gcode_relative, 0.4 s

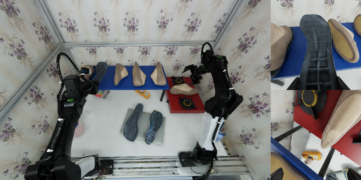R 478 -347 239, 41 25 -87, -84 -27 -47, 94. L 405 295 310, 90 -18 -40, -19 -98 1, 54. Camera -74 83 789, 64 -6 -76, -8 -100 1

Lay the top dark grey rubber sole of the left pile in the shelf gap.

T1 G91 G1 X-1.9 Y-31.0 Z-23.1 A1.5 B4.7 C-11.1 S94.6
T2 G91 G1 X-0.4 Y0.4 Z-0.1 A0.0 B-0.2 C-0.2 S12.0
